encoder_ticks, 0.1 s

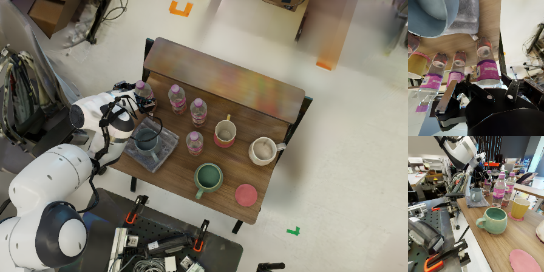R joints 53 49 -33 -101 -40 170 90, 708 288 149, 63 -18 -76, 27 96 -1, 88. Camera 391 -90 1264, 22 10 -97, 40 -91 0
2653,2606,1667,904,1593,3983,3070,88

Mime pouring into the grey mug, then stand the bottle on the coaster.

2626,2601,1697,914,1608,3973,3035,87
